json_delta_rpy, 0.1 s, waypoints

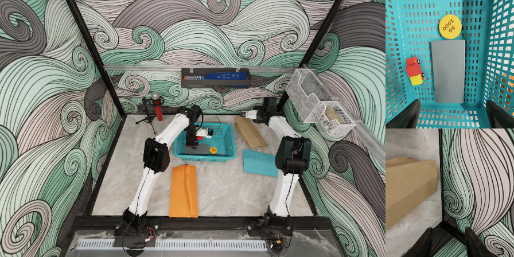R 599 -344 171, 77 0 -63, 63 1 77, 40. L 422 35 110, 3 -22 -97, -100 5 -4, 90. Camera -132 52 881, 65 0 -76, 0 -100 1

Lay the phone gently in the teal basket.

{"right": {"position": {"x": -0.5, "y": 0.2, "z": -0.2}, "rotation": {"roll": -0.2, "pitch": 0.0, "yaw": -0.4}}, "left": {"position": {"x": -4.8, "y": 5.2, "z": 54.9}, "rotation": {"roll": -2.5, "pitch": -3.6, "yaw": 0.7}}}
